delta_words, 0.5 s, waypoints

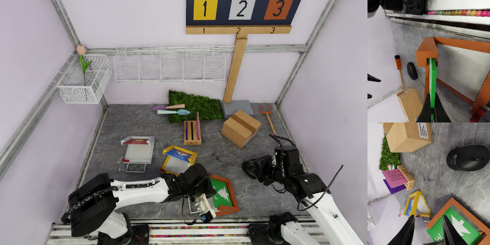R 286 704 346, -33 73 60, 36 68 -64, 40. L 121 773 259, 72 68 11, -67 73 -10, 3. Camera 877, 0 77 63, 100 0 0

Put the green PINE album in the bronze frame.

R open 1 L right 1 down 11 away 1 tipnear 1 tipleft 1 close 3
